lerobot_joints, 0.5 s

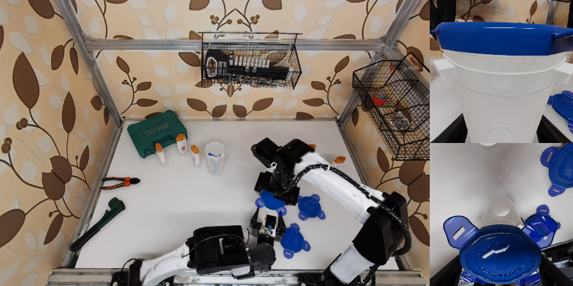R joints 37 95 86 -81 0 61, 235 -128 154, -1 0 -100, -40 -92 1, 87. L joints -82 140 59 85 -67 2, 223 -126 64, 97 -25 3, -25 -97 4, 73. Camera -119 61 887, 63 1 -78, 0 -100 -1
{"right_j1.pos": 36.9, "right_j2.pos": 95.4, "right_j3.pos": 86.0, "right_j4.pos": -81.1, "right_j5.pos": 0.3, "right_j6.pos": 61.1, "right_grip.pos": 92, "left_j1.pos": -82.0, "left_j2.pos": 140.2, "left_j3.pos": 59.0, "left_j4.pos": 85.4, "left_j5.pos": -66.7, "left_j6.pos": 1.8, "left_grip.pos": 77}

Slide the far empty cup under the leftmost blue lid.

{"right_j1.pos": 37.0, "right_j2.pos": 96.7, "right_j3.pos": 83.4, "right_j4.pos": -80.1, "right_j5.pos": 0.4, "right_j6.pos": 47.5, "right_grip.pos": 85, "left_j1.pos": -82.1, "left_j2.pos": 140.9, "left_j3.pos": 58.1, "left_j4.pos": 80.1, "left_j5.pos": -66.7, "left_j6.pos": -0.2, "left_grip.pos": 65}
